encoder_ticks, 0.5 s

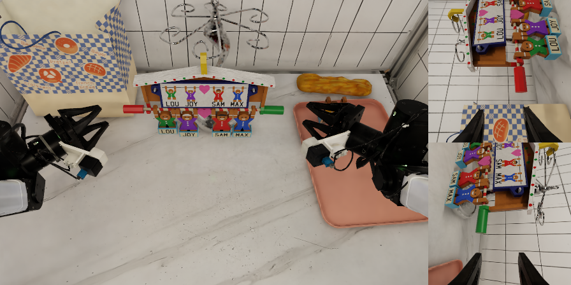R joints -4 90 44 29 -50 -92, 417 -207 199, 68 71 -18, 26 0 97, 43. L joints 12 104 40 62 59 89, 426 246 179, 68 -74 -2, -4 -2 -100, 43. Camera 4 5 714, 56 -1 -83, -1 -100 1
1998,3068,2552,2380,1485,1002,43,2187,3232,2500,2756,2721,3063,43

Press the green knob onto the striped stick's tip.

done
